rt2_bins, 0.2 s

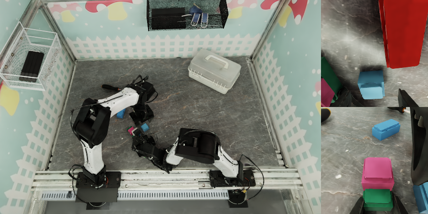R 203 140 13, 72 59 -36, 64 -77 1, 30. L 269 102 42, -12 -7 -99, 52 -86 0, 54. Camera -165 4 948, 50 1 -86, -1 -100 -2

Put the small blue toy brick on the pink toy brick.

0 128 128 128 128 128 128 255 127 128 124 128 128 128 106
